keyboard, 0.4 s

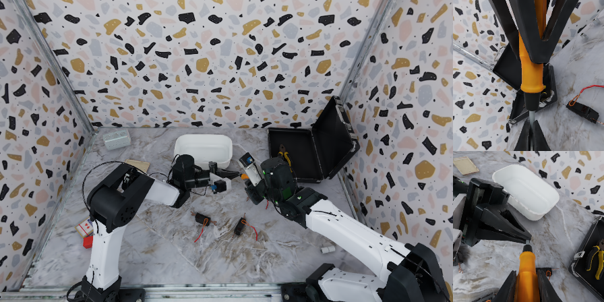R 89 657 453, -40 59 70, 76 -21 61, 20. L 50 705 505, 98 4 20, 10 79 -61, 5. Camera 855, 2 75 66, 100 -3 0

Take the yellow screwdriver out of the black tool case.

R> d1 r1 x20 L> d1 f1 s1 z37
